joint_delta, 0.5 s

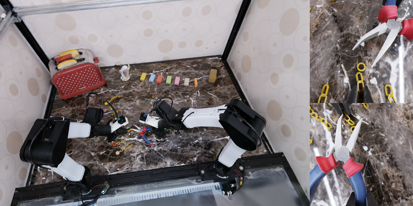R joints 49 91 44 -10 -10 -18, 224 -13 41, 23 51 -83, 93 -36 3, 13. L joints -12 91 28 0 44 55, 245 134 13, 17 -75 -64, -98 -21 -1, 8. Camera -178 -2 859, 57 -4 -82, -11 -99 -2

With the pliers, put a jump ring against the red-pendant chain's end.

R496497497504499500487 L500500500500500500498
